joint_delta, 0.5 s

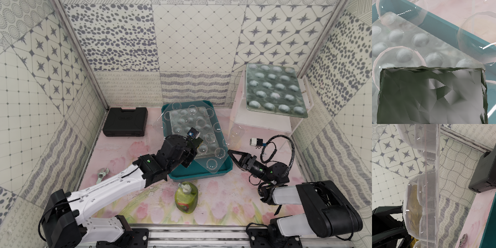R joints 9 82 11 85 -48 76, 278 -135 214, 54 83 15, 40 -10 -91, 4. L joints -50 72 56 -15 -17 4, 293 37 244, 74 -45 -50, -60 -78 -18, 51. Camera -119 55 884, 64 0 -77, 0 -100 0

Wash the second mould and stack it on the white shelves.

R499500500500499500496 L374555499511371401496
